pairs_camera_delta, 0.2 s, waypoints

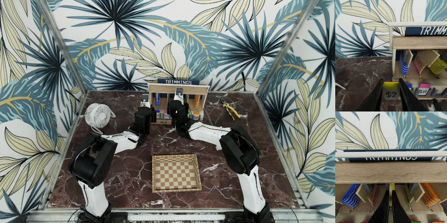R 53 -64 954, 4 -64 77, 100 6 0, 4. L -102 -26 940, 3 -59 81, 100 5 -1, 31. Camera 879, 2 -62 -78

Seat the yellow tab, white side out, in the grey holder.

R: position x=+0 y=+1 z=+3 rotation rx=+0.0 ry=-0.9 rz=-0.3 grip=+16 | L: position x=+0 y=+0 z=+0 rotation rx=+0.1 ry=+0.3 rz=+0.1 grip=-7
